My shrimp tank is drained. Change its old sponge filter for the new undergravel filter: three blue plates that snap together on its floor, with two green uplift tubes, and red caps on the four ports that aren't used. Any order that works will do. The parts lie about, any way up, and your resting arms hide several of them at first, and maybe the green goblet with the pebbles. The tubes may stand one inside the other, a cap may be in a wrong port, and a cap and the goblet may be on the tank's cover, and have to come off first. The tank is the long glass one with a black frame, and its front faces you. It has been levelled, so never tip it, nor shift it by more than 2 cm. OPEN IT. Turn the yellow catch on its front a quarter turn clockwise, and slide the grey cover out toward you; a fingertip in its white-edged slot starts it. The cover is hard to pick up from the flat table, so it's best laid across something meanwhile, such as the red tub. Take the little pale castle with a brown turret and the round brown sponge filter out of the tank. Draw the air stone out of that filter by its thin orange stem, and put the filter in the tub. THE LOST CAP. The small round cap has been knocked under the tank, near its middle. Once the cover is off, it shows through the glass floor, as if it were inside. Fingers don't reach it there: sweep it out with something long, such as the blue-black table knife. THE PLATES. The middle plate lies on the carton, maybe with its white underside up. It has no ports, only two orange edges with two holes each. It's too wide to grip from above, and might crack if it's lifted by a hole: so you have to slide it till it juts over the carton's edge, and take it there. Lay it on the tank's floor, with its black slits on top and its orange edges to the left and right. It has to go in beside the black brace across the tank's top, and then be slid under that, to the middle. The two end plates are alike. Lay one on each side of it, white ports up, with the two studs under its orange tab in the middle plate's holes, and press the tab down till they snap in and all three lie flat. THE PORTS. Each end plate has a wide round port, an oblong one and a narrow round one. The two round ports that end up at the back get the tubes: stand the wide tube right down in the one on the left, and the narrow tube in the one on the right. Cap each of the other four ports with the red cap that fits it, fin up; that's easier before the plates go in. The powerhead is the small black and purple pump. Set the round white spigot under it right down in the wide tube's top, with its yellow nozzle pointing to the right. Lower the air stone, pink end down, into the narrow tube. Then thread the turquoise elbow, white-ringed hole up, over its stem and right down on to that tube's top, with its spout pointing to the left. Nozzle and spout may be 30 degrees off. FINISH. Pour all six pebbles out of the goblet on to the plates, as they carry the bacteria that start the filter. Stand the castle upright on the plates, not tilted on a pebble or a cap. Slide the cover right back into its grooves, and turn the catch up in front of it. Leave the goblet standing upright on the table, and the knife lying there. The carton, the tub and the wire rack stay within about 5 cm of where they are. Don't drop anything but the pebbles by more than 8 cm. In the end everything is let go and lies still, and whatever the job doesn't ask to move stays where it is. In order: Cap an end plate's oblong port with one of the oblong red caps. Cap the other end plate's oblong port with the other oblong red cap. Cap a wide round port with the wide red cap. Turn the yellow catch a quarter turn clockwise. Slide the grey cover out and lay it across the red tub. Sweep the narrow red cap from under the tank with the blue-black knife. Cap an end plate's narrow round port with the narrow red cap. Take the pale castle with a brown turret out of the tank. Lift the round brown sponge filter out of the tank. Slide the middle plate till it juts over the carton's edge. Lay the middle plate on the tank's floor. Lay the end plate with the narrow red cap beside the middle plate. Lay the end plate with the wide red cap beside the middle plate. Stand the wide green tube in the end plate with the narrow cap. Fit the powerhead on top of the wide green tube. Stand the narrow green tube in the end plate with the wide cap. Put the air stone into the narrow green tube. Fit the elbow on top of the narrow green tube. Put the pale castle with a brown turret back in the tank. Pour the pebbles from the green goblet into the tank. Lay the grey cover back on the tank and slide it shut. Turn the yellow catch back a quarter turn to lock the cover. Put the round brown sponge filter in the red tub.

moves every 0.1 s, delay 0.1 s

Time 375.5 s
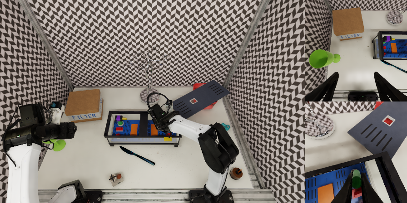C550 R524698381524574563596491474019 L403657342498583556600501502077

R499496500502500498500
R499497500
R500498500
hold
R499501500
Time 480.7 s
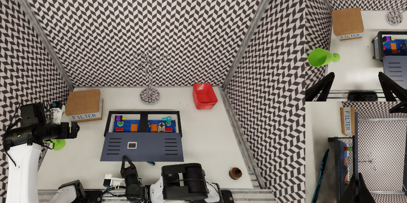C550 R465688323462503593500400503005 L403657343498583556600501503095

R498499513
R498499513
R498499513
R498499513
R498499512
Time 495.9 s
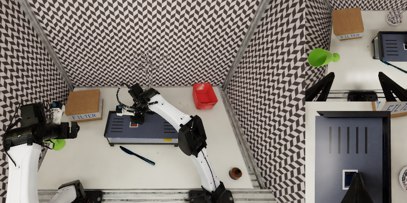C550 R470688370456590499500501600000 L403657343498583556600501503095

R500513506
R500513506
R501513506
R501508503
R501503501
R501499500503502499500
R500494498505502499500
R500494495508502499500
R500493494511502499500
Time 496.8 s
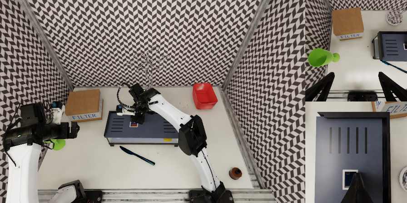C550 R470688371455589500500500600000 L403657343498583556600501503095

R501494492513503499500
R501495488513503499500
R501500487509502499500
R502504487504502498500
R502506487
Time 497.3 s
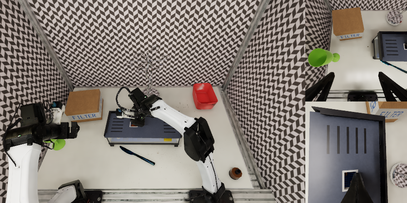C550 R470688370455588514501484599000 L403657343498583556600501503095

R502509486
R503512486498501498500
R503515485497500497500
R503517485496500496500
R503517484496500496500
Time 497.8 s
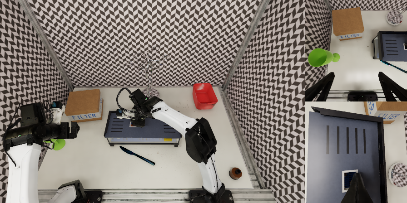C550 R470688370453587517502482598000 L403657343498583556600501503095

R503517484496500496500
R503517485495500496500
R503517485495500495500
R503517485495500495500
R503517485495500495500
R503517485495500495500
R503517485495500495500
R503517485495500495500
R504510485494500495500
R505502487494500494500
R504495485495500494500
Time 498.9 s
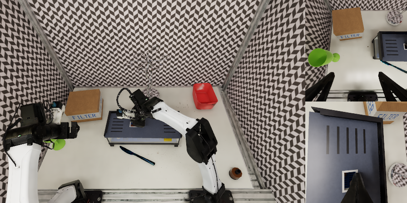C550 R470688370453586517502482598000 L403657343498583556600501503095

R504488484496500495500
R504488484497500497500
R501489486497500498500
R499489487
R497488489
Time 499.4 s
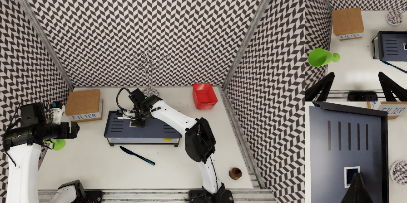C550 R472688369457589514502485599000 L403657343498583556600501503095

R497490489
R496490489
R496490491
R498491494
R500491498
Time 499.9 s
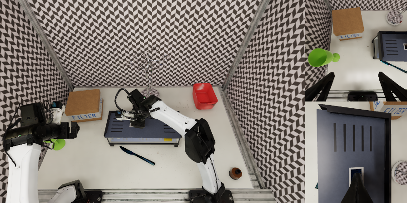C550 R471688367458590513501486599000 L403657343498583556600501503095

R501492500
R501492500
R500492501
R500493501
R500494501
